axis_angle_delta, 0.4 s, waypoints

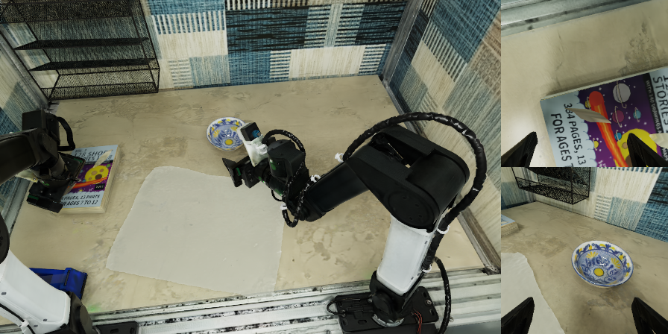R 375 -43 103, 82 51 -27, 54 -84 5, 92. L 342 398 63, 25 27 -93, 93 -33 16, 86. Camera -136 -15 718, 60 -6 -80, -11 -99 -1

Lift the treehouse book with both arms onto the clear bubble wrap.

right position: -0.2 7.4 -1.5; rotation: -0.26 0.29 0.92 12.3
left position: 1.8 -0.8 0.9; rotation: 0.00 -0.40 -0.92 25.7; gripper: 8.8
